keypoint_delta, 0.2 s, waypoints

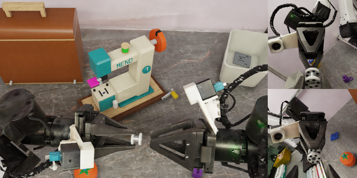R 60 422 198, -99 9 10, 14 69 71, 39. L 5 430 204, 99 -6 -11, -4 72 -70, 21. Camera 681, 3 81 59, 100 -4 0

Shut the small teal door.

R491501502498501507505506513 L500500500500493507500508493
